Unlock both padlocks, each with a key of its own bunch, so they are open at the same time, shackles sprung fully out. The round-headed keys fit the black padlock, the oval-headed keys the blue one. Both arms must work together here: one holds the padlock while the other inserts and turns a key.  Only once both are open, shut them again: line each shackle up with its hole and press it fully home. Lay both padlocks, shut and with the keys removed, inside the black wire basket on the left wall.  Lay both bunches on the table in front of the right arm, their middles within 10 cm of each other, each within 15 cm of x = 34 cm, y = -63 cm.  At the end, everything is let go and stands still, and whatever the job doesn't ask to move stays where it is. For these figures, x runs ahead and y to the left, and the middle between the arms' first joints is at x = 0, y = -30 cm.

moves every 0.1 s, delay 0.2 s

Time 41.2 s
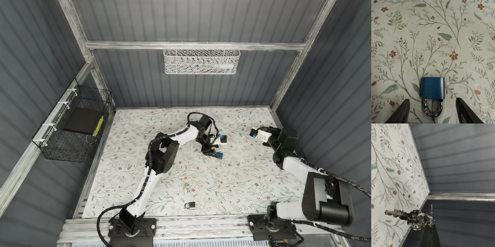C549 R610678395503531595522407530001 L549712378567572484479498402062

hold
hold
hold
hold
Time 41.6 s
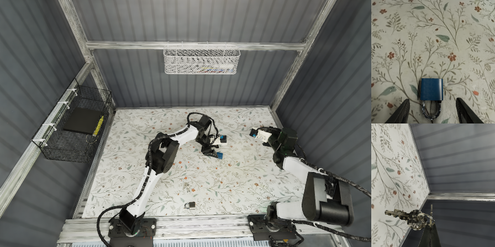C549 R610678395503531595522407530001 L549713378568572483478498402062

L502502500
L504504500
L506508499500501500500
L508512500500502500500
L511515499
L514514499501503500500
L515507500502503499500
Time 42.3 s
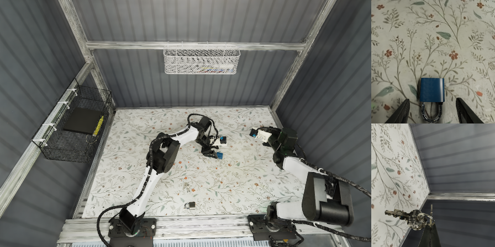C549 R610678395503531595522407530001 L550719377566572481477495403062

L514502502503502498500
L510500502503501498500
L508501502
L506501501
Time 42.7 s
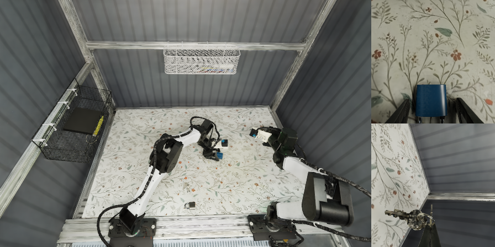C549 R610678395503531595522407530001 L552721377567572481476497403062

L505501500
L504501499501500500495
L504501499500500501495
L503501499500500501495
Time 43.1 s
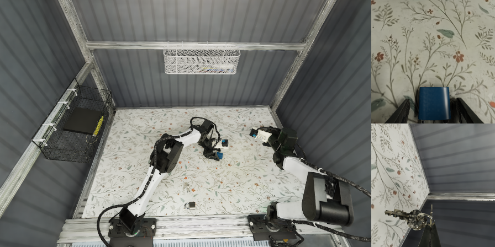C549 R610678395503531595522407530001 L553721378568571481475498403060

L503501499500500501495
L502500499500500501495
L502500499500500501495
L501500500500500501495
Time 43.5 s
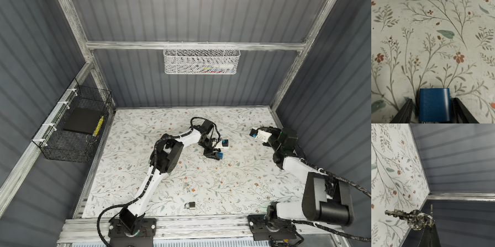C549 R610678395503531595522407530001 L553721377568571481475498403053

L500500501500499501495
L498500501500499501495
L498500501500499501495
L498500500500499501495
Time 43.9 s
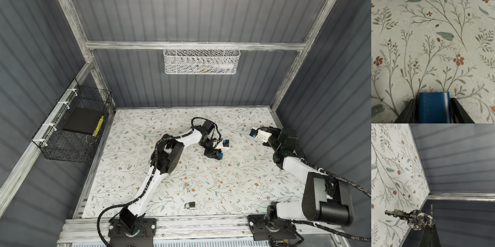C549 R610678395503531595522407530001 L554721377568571481475498403045

L498500500500499501495
L498500501500499501495
L498500500500500501495
L498500500500500501495
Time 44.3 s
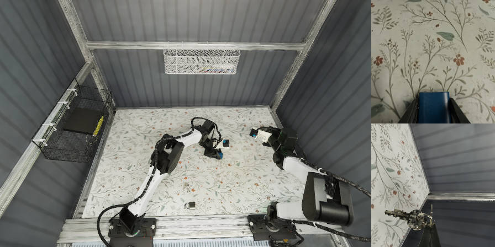C549 R610678395503531595522407530001 L554721377568571481475498403039

L498500500500500501495
L498500500500500501495
L498500500500500501495
L498500500500500501507
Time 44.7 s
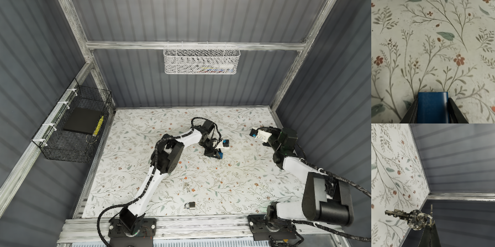C549 R610678395503531595522407530001 L554721377568571481475498403038

hold
hold
hold
hold
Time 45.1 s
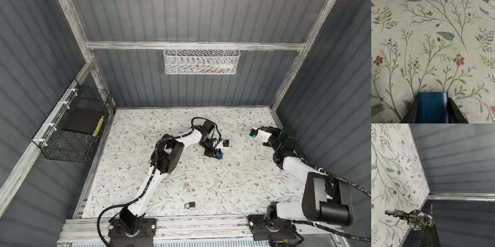C549 R610678395503531595522407530001 L554721377567571481475498403038

hold
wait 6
R493501501500497499500 L500496500
R486501502500494499500 L500491500
R468503504500486497500 L496480500
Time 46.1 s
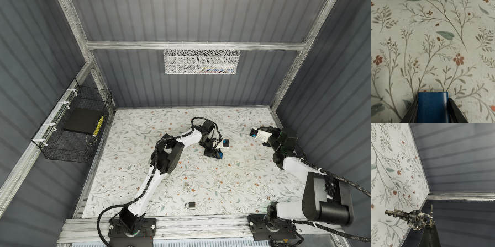C549 R610678395503531595522407530001 L554721377567572481475498403038

R454505505500479496500 L493470501
R433506505501470494500 L482459501501501497500
R423504505503464493500 L473448503502502494500
R416500501506461493500 L458443507503503490500
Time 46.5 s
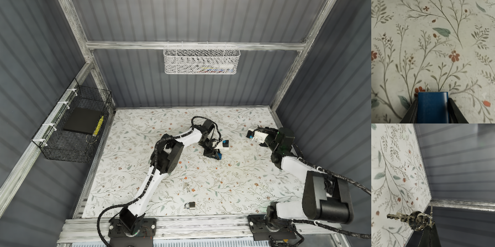C549 R599681396489534593515408535001 L551720375563575478475492403038

R414498497508459493500 L447444507503504488500
R414497489509458493500 L439450503502506486500
R414498483510458494500 L437456499501508485500
R416499475511458495500 L438460495500509484500
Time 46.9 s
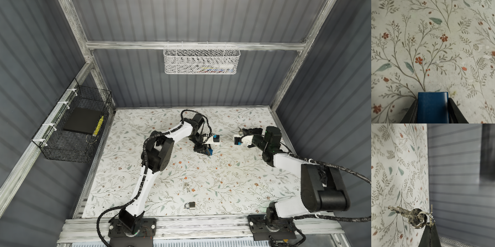C549 R574683396456534583495407535001 L532710378563575479476493403038

R417500470511457496499 L438460493501509484500
R421500463512457498500 L443459491501509484500
R424499458513457499500 L448458489501509484500
R429500454513459500499 L464458488501508485500
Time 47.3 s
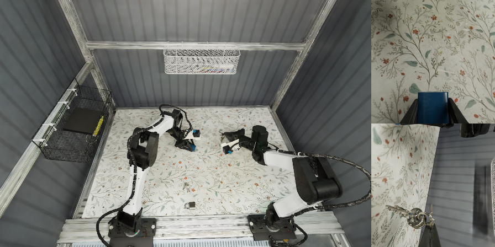C549 R546685387424530557478405521001 L505703380566570474471492405038

R433501454512461501500 L479456489502507485500
R442501461511467502500 L497459490502505486500
R449502468509473502500 L509463490502504487500
R461502479506481502500 L516467492502501488500
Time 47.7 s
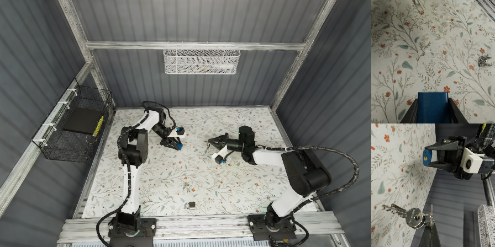C549 R528686377409526532474403504001 L495698378568567470466493406038

R469501488504487501499 L518468496503500489500
R479501494503492501500 L518470498503499490500
R485501496502495501500 L515473499503499490500
R491503495501496500499 L513476500502498490500
